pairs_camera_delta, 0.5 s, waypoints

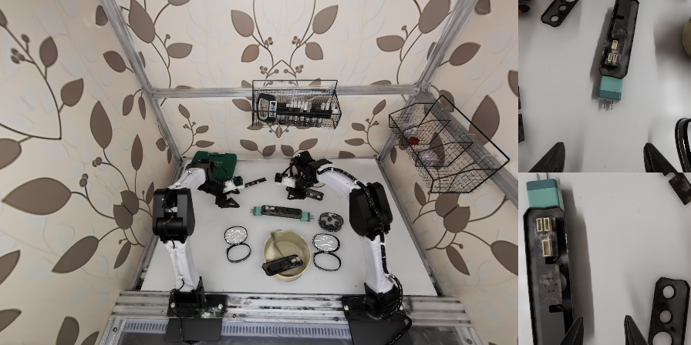R 141 100 976, -38 50 78, 25 -75 61, 31. L -97 115 941, 72 44 54, 5 75 -66, 65. Camera 887, -4 -66 -75

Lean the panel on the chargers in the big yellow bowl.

R: position x=+78 y=-22 z=+70 rotation rx=-2.4 ry=+7.4 rz=+2.5 grip=-1 | L: position x=+109 y=+30 z=+21 rotation rx=+1.6 ry=+6.8 rz=+7.7 grip=+1
